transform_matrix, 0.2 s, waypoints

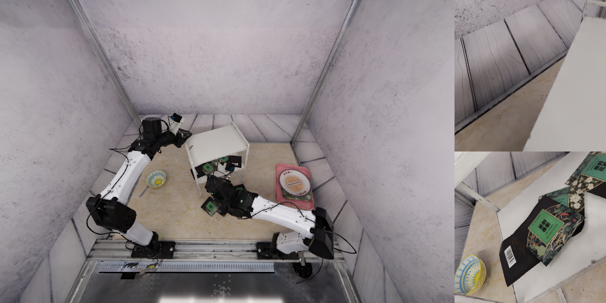R 252 3 271, 83 37 -42, 6 -81 -59, 51. L 450 143 372, 69 -64 -35, -68 -73 0, 12. Camera -129 -63 893, 66 1 -75, 1 -100 0
right matrix: 0.553 0.058 0.831 0.252 -0.466 -0.805 0.366 0.003 0.691 -0.590 -0.418 0.271; gripper: 0.051
left matrix: 0.261 -0.679 0.687 0.450 -0.236 -0.735 -0.636 0.143 0.936 0.004 -0.352 0.372; gripper: 0.012

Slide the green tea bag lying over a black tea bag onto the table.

right matrix: 0.485 -0.103 0.868 0.248 -0.780 -0.501 0.376 0.021 0.396 -0.859 -0.323 0.237; gripper: 0.050
left matrix: 0.357 -0.669 0.652 0.445 -0.254 -0.741 -0.622 0.145 0.899 0.057 -0.435 0.343
